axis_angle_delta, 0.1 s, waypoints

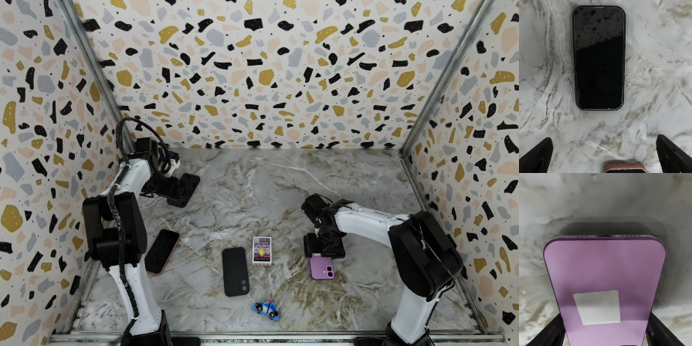R 263 -147 20, -1 -1 -100, -1 -100 1, 71. L 456 353 96, 31 -11 -94, -29 -96 2, 91. Camera -138 62 889, 65 -1 -76, 0 -100 1

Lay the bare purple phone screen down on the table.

right position: -0.2 -0.1 -0.2; rotation: -0.30 0.95 0.10 0.8; gripper: 5.5
left position: -0.1 0.0 0.0; rotation: -0.49 -0.64 0.59 0.4; gripper: 9.3
